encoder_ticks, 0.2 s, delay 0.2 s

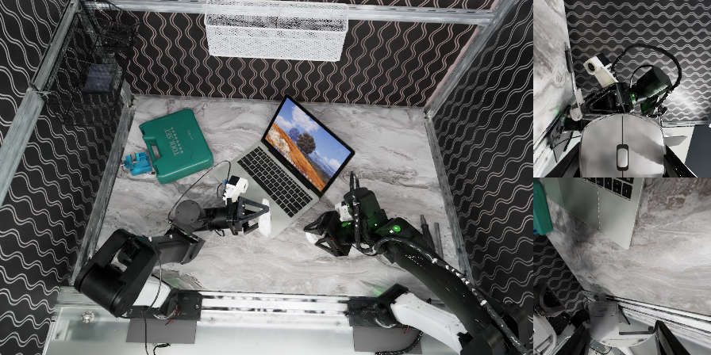R joints 35 59 42 -39 -28 74, 173 -93 147, 14 67 -73, -47 -60 -65, 54. L joints -28 82 16 77 56 -100, 203 42 210, 10 -99 10, 1 10 99, 57. Camera -110 44 989, 47 -1 -88, 3 -100 2
2441,2723,2531,1606,1727,2895,54,1726,2976,2226,2928,2686,907,57

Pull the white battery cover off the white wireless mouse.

2496,2943,2629,1394,2021,3137,52,1726,2976,2226,2928,2686,907,47
